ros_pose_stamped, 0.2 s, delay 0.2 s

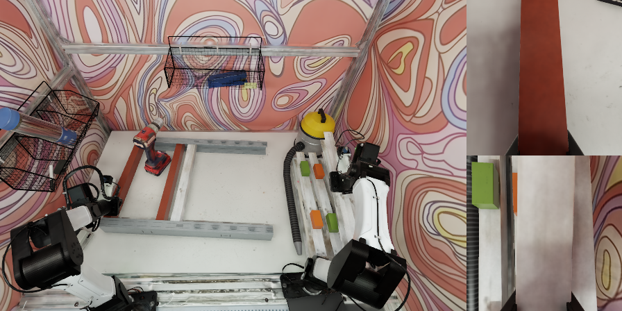R 266 -445 195, 45 -18 -88, -17 -98 12, 34. L 372 393 35, 64 -10 -76, -16 -99 0, 30. Camera -118 -16 872, 63 -8 -77, -12 -99 1
right_pose: {position: {x: 0.2662, y: -0.4446, z: 0.1950}, orientation: {x: 0.966, y: -0.068, z: 0.237, w: 0.077}}
right_gripper: {position: 0.0342}
left_pose: {position: {x: 0.3720, y: 0.3932, z: 0.0351}, orientation: {x: 0.935, y: -0.074, z: 0.347, w: 0.027}}
left_gripper: {position: 0.0300}

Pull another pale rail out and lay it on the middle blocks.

right_pose: {position: {x: 0.2730, y: -0.4311, z: 0.1804}, orientation: {x: 0.970, y: -0.057, z: 0.236, w: 0.022}}
right_gripper: {position: 0.0000}
left_pose: {position: {x: 0.3642, y: 0.3966, z: 0.0257}, orientation: {x: 0.944, y: -0.068, z: 0.323, w: 0.021}}
left_gripper: {position: 0.0000}
